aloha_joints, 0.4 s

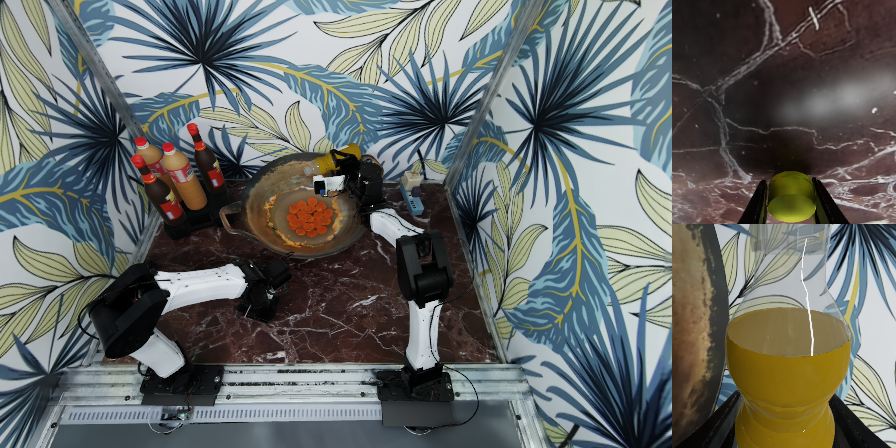R joints 17 118 86 33 -17 -89, 576 -67 274, 82 57 0, 1 -1 100, 58. L joints -47 92 50 -49 -1 -31, 169 123 24, -2 3 -100, -27 -96 -2, 30. Camera -128 -67 902, 59 -2 -81, 2 -100 4
[-0.828, 1.612, 0.875, -0.861, -0.020, -0.536, 0.33, 0.295, 2.062, 1.501, 0.576, -0.294, -1.559, 0.63]

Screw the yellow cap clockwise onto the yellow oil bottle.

[-0.828, 1.556, 0.932, -0.950, -0.016, -0.536, 0.00, 0.287, 2.067, 1.470, 0.586, -0.311, -1.602, 0.19]
